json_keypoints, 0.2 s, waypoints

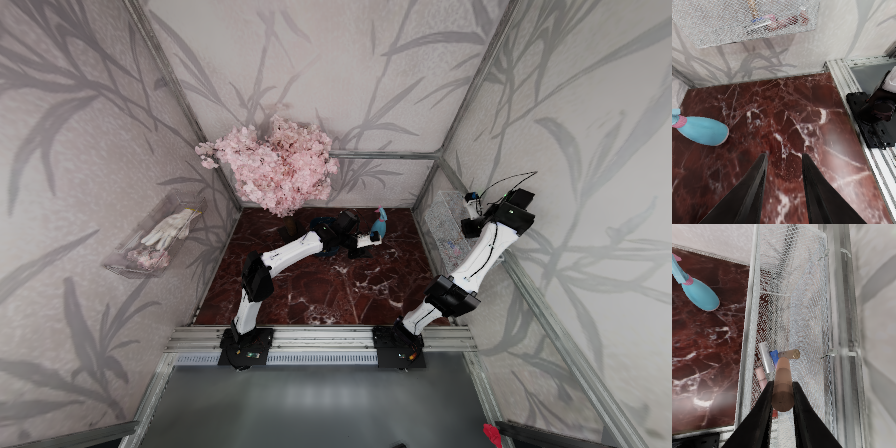R 296 -536 365, 56 -21 -80, 3 -96 28, 21. L 274 -189 232, -1 -80 -60, -99 8 -9, 36. Camera -131 -36 899, 64 -2 -77, -1 -100 2
{"right": {"points": [228.5, -510.4, 461.2, 295.3, -516.3, 359.5, 296.6, -555.7, 370.9]}, "left": {"points": [275.7, -93.1, 303.4, 246.2, -187.1, 229.4, 302.0, -191.7, 234.3]}}

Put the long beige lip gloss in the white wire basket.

{"right": {"points": [235.2, -521.3, 453.0, 297.3, -535.8, 350.3, 297.2, -563.7, 358.4]}, "left": {"points": [275.8, -93.1, 303.3, 246.4, -187.1, 229.2, 302.1, -191.6, 234.1]}}
